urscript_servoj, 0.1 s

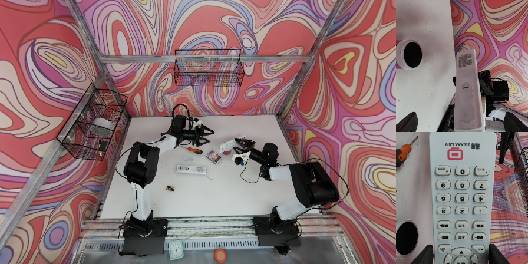R joints 7 91 26 57 -42 -83, 366 -153 165, 67 74 -10, 23 -8 97, 50. L joints -22 114 76 6 63 -57, 401 -11 187, 5 -97 -24, -5 -25 97, 82. Camera -141 57 891, 64 -1 -77, -2 -100 -1
servoj([0.1135, 1.5888, 0.4490, 0.9865, -0.7285, -1.4419]) # right
rq_move(111) # right
servoj([-0.3788, 1.9877, 1.3326, 0.1065, 1.0980, -1.0028]) # left
rq_move(18) # left

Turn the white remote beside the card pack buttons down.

servoj([0.0967, 1.5629, 0.4334, 1.2080, -0.7449, -1.4297]) # right
rq_move(233) # right
servoj([-0.4081, 1.9565, 1.3280, 0.2230, 1.1988, -1.1743]) # left
rq_move(14) # left
